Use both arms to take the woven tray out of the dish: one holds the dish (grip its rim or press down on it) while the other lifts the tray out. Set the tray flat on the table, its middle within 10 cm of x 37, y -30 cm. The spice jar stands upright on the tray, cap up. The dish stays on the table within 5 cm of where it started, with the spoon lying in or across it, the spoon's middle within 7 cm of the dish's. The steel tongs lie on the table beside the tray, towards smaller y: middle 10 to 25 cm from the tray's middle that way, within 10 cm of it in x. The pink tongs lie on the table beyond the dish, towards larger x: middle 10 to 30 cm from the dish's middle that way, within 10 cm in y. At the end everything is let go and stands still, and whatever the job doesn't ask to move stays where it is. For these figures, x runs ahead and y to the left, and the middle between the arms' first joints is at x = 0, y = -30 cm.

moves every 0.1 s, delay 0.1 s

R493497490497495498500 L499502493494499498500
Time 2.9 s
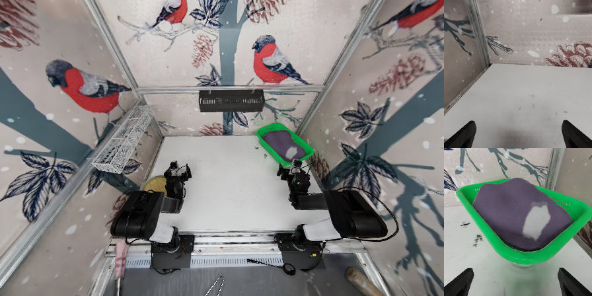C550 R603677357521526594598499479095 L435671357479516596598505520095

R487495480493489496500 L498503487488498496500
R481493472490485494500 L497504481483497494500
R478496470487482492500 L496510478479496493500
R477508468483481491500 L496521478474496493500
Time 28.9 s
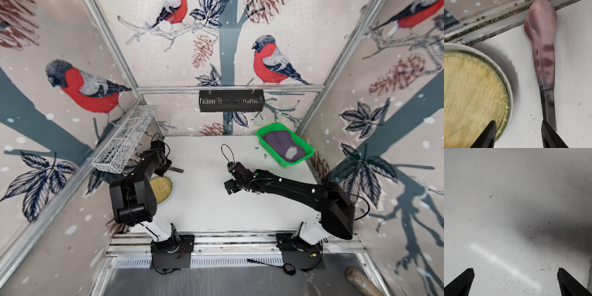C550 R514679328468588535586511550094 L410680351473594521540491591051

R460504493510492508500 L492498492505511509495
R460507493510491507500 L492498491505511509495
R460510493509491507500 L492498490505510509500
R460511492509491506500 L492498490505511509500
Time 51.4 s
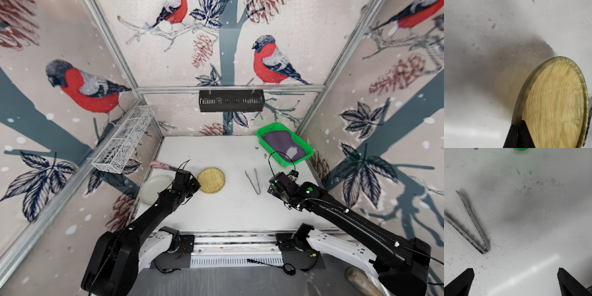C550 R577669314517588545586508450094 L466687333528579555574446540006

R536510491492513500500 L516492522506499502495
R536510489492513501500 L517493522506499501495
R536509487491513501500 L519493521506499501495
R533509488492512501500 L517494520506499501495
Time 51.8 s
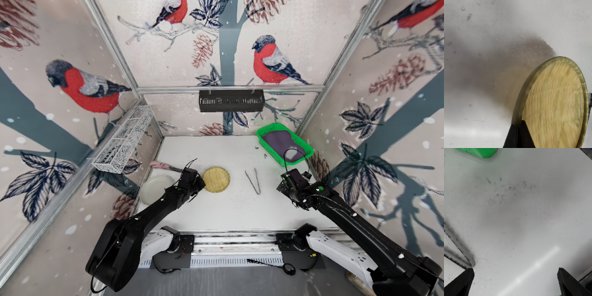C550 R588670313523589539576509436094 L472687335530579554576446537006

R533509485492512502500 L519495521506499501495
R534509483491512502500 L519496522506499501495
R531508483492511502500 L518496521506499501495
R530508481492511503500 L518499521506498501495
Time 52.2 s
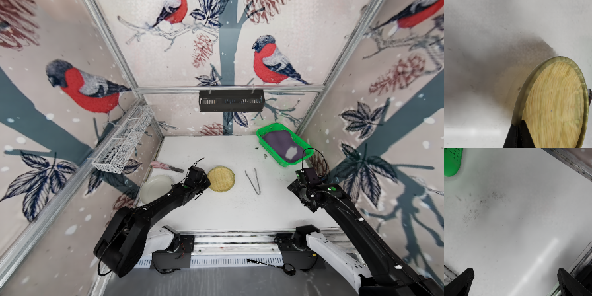C550 R603670309528591529559507419094 L480688337533579552577446533006

R531507480492511503500 L518502521506498501495
R529508481492511503500 L516503520506497501495
R528508479492511504500 L515507520506497501495
R528507478493512505500 L515509520507496501495
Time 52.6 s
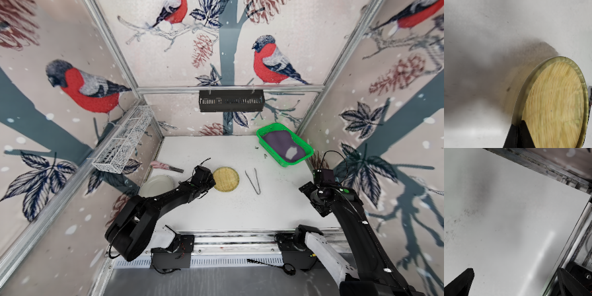C550 R614671303531593520543505410094 L486691339534579551579446531006

R524507481494510504500 L513508520507496501495
R523506479495510504500 L509508519507495500495
R523506477495511505500 L505505519507495500495
R521505479496511505500 L503503518507495500495
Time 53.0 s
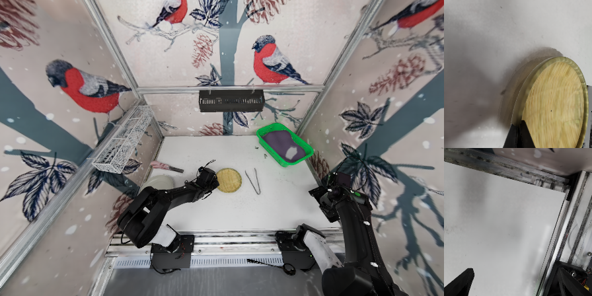C550 R623671296531594511526503403094 L491697340534579551579447530006

R519506476497511504500 L501501515506495500495
R518505474498512504500 L499498513506496501495
R515505476499511504500 L498498511505496501495
R513505473499511503500 L497499510504496502495
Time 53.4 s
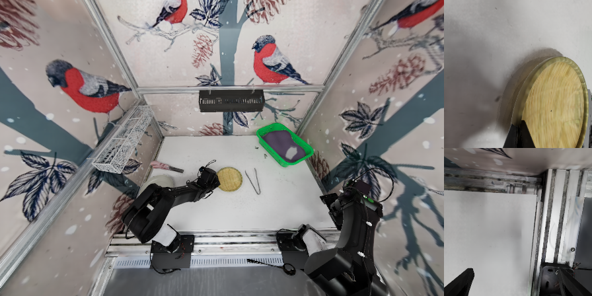C550 R631672286530595503506501400094 L492697342534578553578445530006

R511506470500512503500 L497499509504496502495
R509506472500511503500 L497500509504496502495
R508508470500512504500 L497499508503497501515
R507508468500512504500 L498499506503498501515
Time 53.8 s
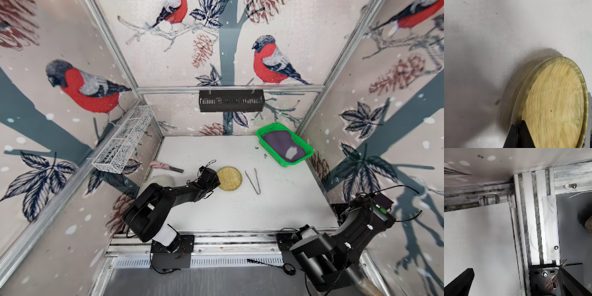C550 R635672276530595497487501401094 L492698343533577555578445530007

R506508472500511504500 L499498504502499500512
R505508470501511503500 L499500502
R505508468501512503500
R505508471501511503500 L499502499
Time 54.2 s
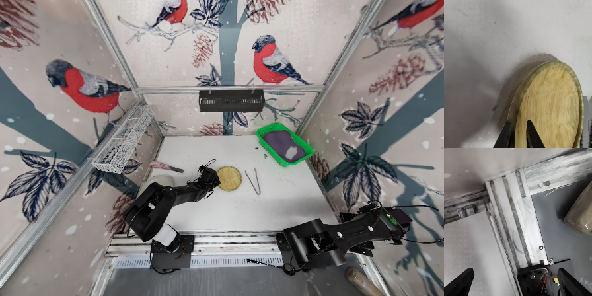C550 R637673265527596492469501405094 L492697344532575558578444530019

R505507470501511503500 L499502499
R505507468502512502500 L499501499
R505506470502511502500
R506505470502511501500
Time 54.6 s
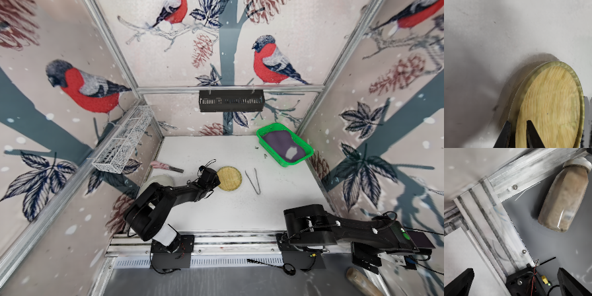C550 R637674253523597487450500413094 L491697344532575557578444530019

R507504472502510500500
R508503470501511500500
R509500480501506499500
R511498483501504498500
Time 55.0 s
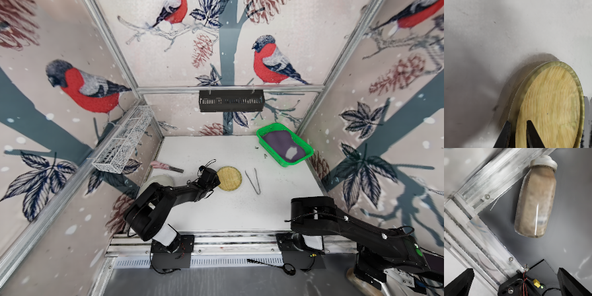C550 R636676243518597485438499422094 L491697344532575557578444530019

R510497483500504498500
R509498482500505498500
R509499484501504498500
R509499486501503498500
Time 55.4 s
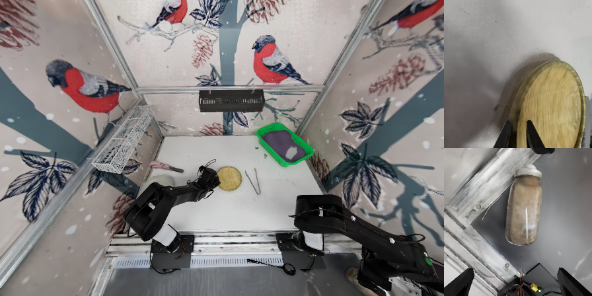C550 R636676239517597483432499426094 L491697344532576557578445530019

R509499487501503498500
R509499488500502499500
R508499489500502499500
R508499489500502499500
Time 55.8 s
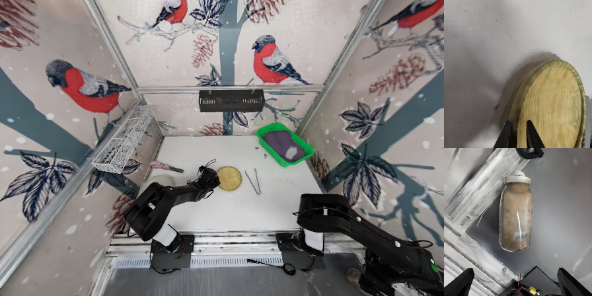C550 R637676235516597483429499430094 L491697344532576557578445530019

R508499491
R507499493
R507499495
R507499495
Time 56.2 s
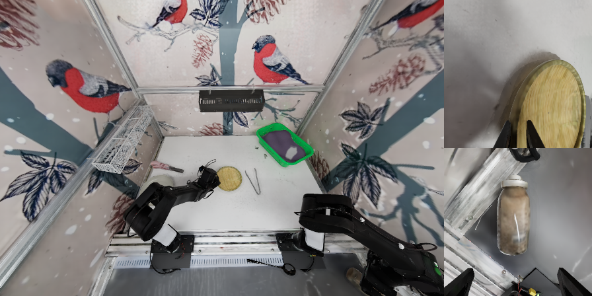C550 R637676234515597482427499431094 L491697344532576557578445530019

R507499495
R507499495
R506499496
R504499498
R502499500
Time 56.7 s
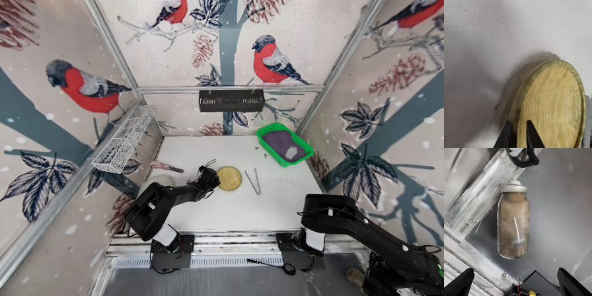C550 R638676232516597482427499431094 L491697344532576557578445530019

hold
hold
hold
R503510498499500498500 L497494496
R507518496496500496500 L495488491
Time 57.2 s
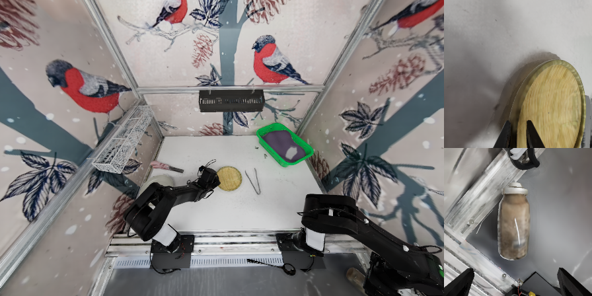C550 R639676232517597482428499431094 L491697344532576557578445530019

R509527495496500495500 L493482487
R508531495496500496500 L491480484
R510527493496500496500 L489486480
R510525492496500496500 L489492476497499503500
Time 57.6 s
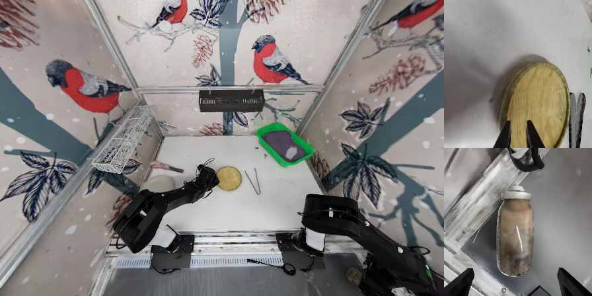C550 R641683231520596480428500431094 L491689343534573559577442528019

R507518494497500497500 L490501479496499503500
R505517495 L492502480496499503500
R504516496 L492503481496498503500
R502518497 L493501481497498503500
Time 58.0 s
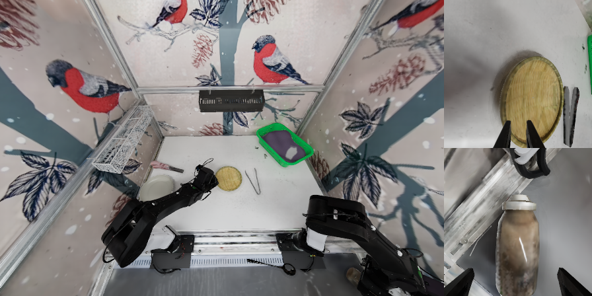C550 R644688229523595478428501431094 L490686339534574558577442528019

R499515499 L494502485498498503500
R499512499 L493503487498498503500
R499512499 L493504488498498503500
R498514499 L494502487498498502500
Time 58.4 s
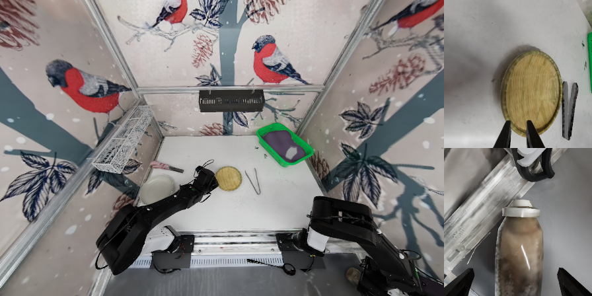C550 R645690228524594477428502430094 L490684336534575557577443528019

R497516499 L495500488499498502500
R497515499 L495500488499498502500
R496513500 L494502490499498502500
R496510501 L494504493499498502500
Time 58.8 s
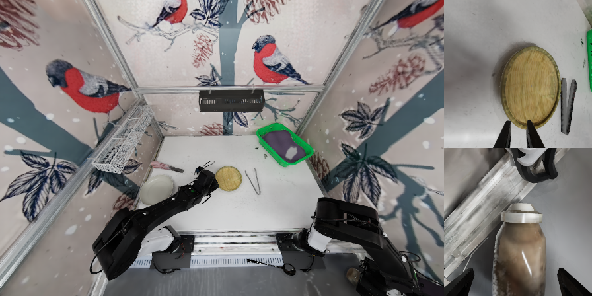C550 R646693228524594477428501430094 L491682333534575557577443528019

R495508501 L493505495499498502500
R494507502 L494506495499498502500
R494507502 L494505495499498502500
R493508503 L494505496
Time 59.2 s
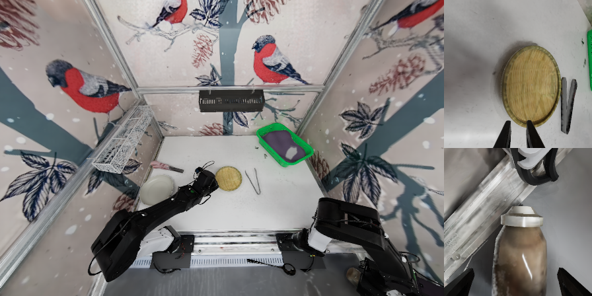C550 R646693227525594477428501430094 L490682333534575557577444529019

R494506502 L495505496
R496504501 L496504497
L498502498
hold
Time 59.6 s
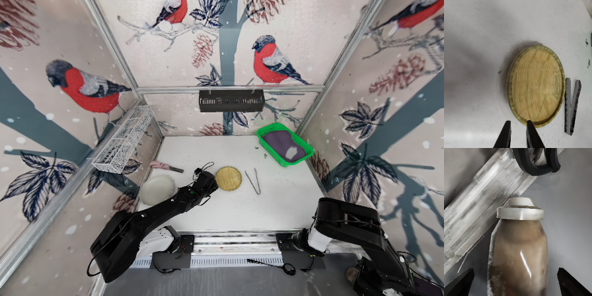C550 R645695228523595477428501430094 L489683332532576557578445530019

hold
hold
hold
R500500500500500501460
R500500500500500501460
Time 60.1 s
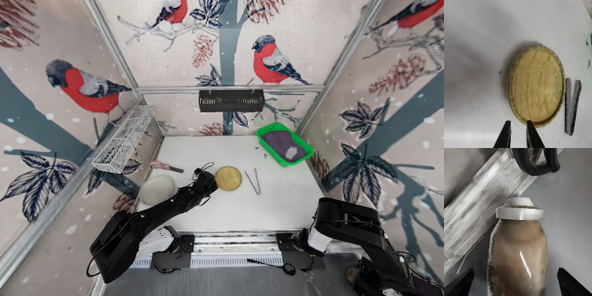C550 R645695228523595477428501430085 L489683332531576557578445530019

R500500500500500500460
R500499501500500500460
R500499501500500500460
R500499501500500500460
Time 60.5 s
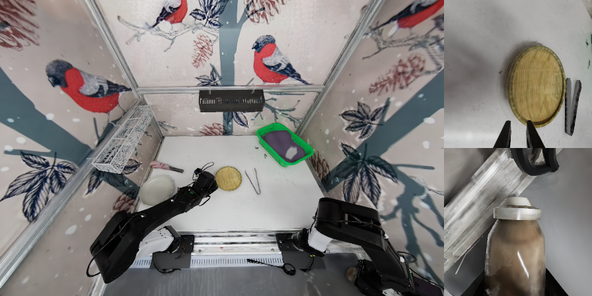C550 R645695228523595477428500431058 L489683332531576557578445530019

R498485503 L505499494501504502500
R496470504 L509499487501509503500
R495461505 L509498484501510504500
R499455512499494498490 L509498481502513505500
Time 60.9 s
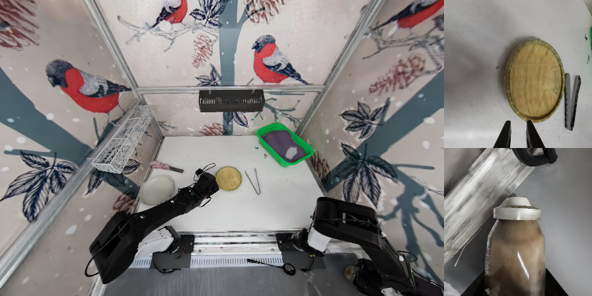C550 R642693229520596478428499431058 L491683329533576556579445527019

R499457521499488497490 L511498478502516506500
R497471532499481498490 L513499474503518507500
R497481537500476499490 L514499473503519508500
R499489538501474499490 L514499473503520508500
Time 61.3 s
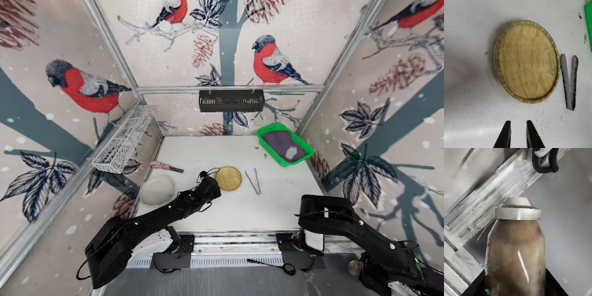C550 R642683235524595479437499423058 L495681322539576552585448513019

R499494539501473499490 L513499474503520509500
R498496539501472499490 L513499474503520509505
R497496540501472499490 L513498474503520508505
R497496539501472498490 L514497475504519508500
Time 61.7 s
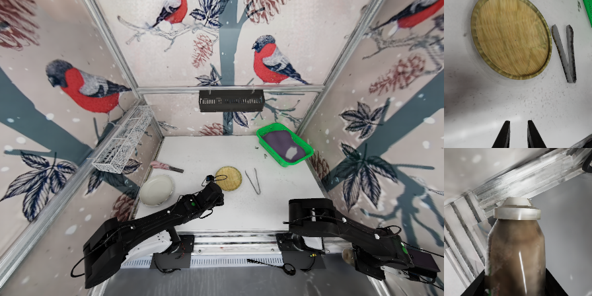C550 R640681247528595486461499408058 L500681313543578546589455494023

R497496539501472498490 L516494476504519507500
R496496539501473498490 L517493476504519507500
R496496539501473498490 L518491478505519506500
R495496539502473498490 L519490479505519506500
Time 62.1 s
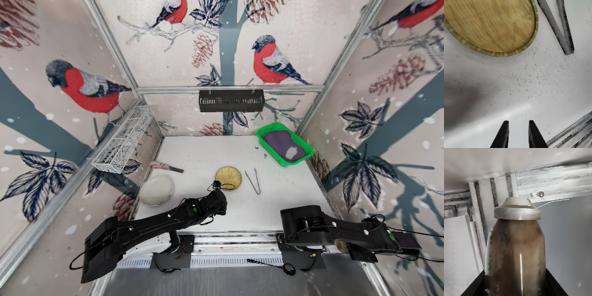C550 R639681259531595495489498401058 L504682304546581538589462475024

R494497539502473498490 L519492479505519506500
R493497539502474498490 L520494480505519506500
R493497539502474498490 L520495479505519507500
R492496538503474498490 L520496479505519507505
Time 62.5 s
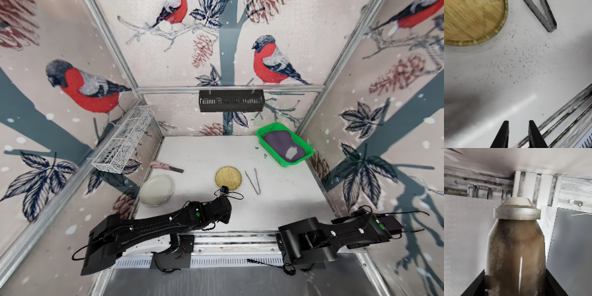C550 R636681271530595504519498402058 L509681295548582531584468456024

R491496537503474499490 L521495479505519506505
R488496537503474499490 L521496480505518506500
R485496537503474498490 L521496479504518506500
R483497536503474499490 L522496479504519506500
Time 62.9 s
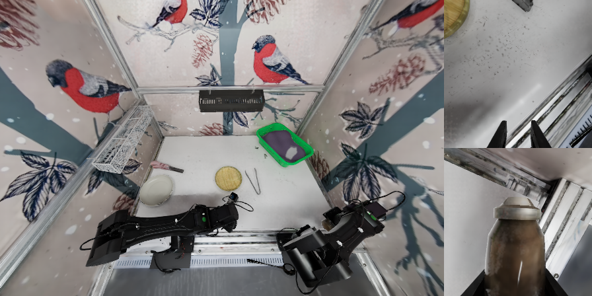C550 R632681282527595512546498411058 L515681287548584524576475440028

R481497534503474499490 L522497479504519506500
R478498532503474499490 L522498478504520506500
R476498531503474499490 L522499476504520506500
R474499530504475499490 L523499475503521506505
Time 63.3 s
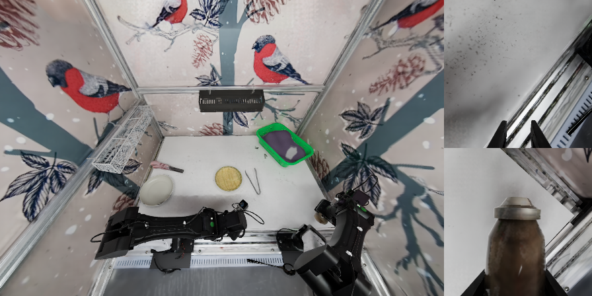C550 R626682291522596519570498428058 L521682280546587519564482426028

R474498529504475499490 L523499475503521506505
R473498529504476500490 L523500475502521506500
R473497529505476500490 L522501475502521506500
R472498529505476500490 L522502474502521506500
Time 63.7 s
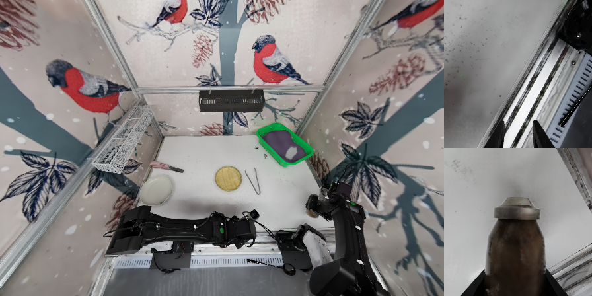C550 R616683298515596524587498450058 L527682273544589513550488414033

R471498530505476500490 L522502474502522506500
R470499530505477500490 L522503474502522507500
R470499530506477500490 L522503474502522507500
R471501528506480500490 L522503473502522507500
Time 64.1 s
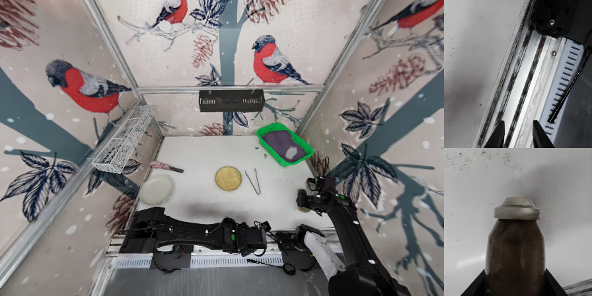C550 R606684305508596526597499475058 L533683265540591508532494405033

R470503527506482501490 L520504473502522507500
R469508524506485501490 L520504473502521507505
R470510521506488501490 L519505474502521508505
R480506517506494501490 L513504481501516506500
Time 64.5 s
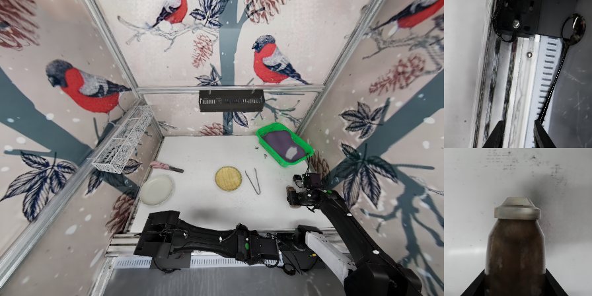C550 R596687310501596527600499498058 L540684258535593503513499401036

R483505516506497501490 L510504483500514506500
R485504516507499501490 L508504485500513506500
R484506515507498501490 L511504484500513505500
R487504513506499502490 L510504485500511504500
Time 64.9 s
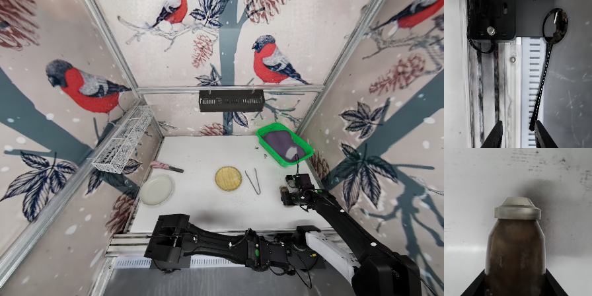C550 R591691311499596527600499505058 L544685253531595501500501400037

R491502513506500502490 L507505487500510504500
R494500513506501501490 L507504488499509504500
R495501512506501501490 L508504489499508504500
R495501511505501501490 L508504489499508504500
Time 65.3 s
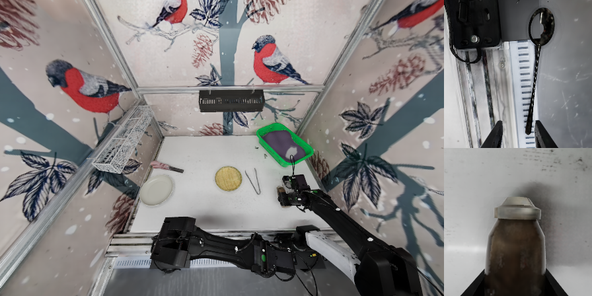C550 R588694312498596528600500506058 L546685250529596500493502400037

R495501510505501501490 L508504488499508504500
R495501510505500501490 L507504488499508504500
R496500510505500501490 L506504490499506503500
R497498510505500501490 L504503493498505503500
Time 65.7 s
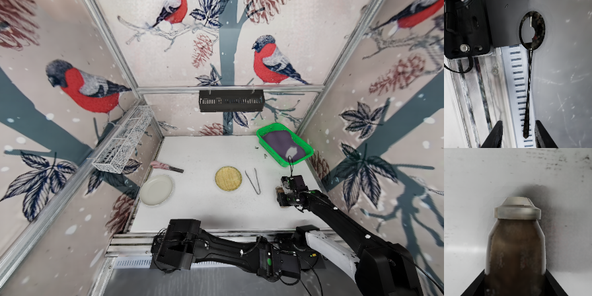C550 R588696312499596528600500506058 L548686247527596499486503401037

R497498508504501501490 L502503495498503502500
R497498506503500501490 L503503496498503502500
R497498505503500501490 L503503496498502502500
R497498505503500501490 L503503496498502502500
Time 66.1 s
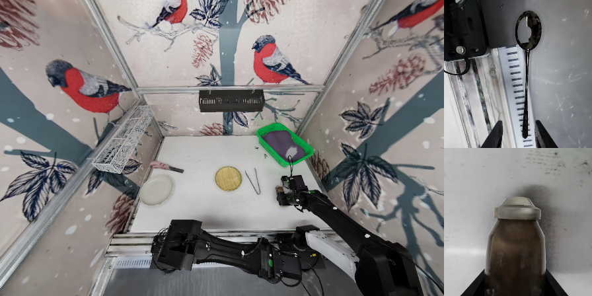C550 R587696313499595530600499506058 L548686247526597499484503401037

R498498505 L502503497
R498498504 L501502498
R499498503
R499498502
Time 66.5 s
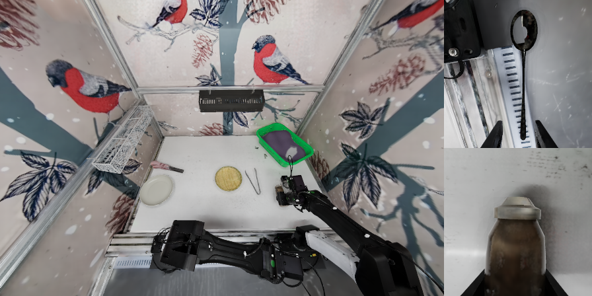C550 R587696314498595531600500506058 L548687246524597497483501402037

R499498502
R499499501
R499499501
R500499501
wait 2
R500499501500500501519 L505505498
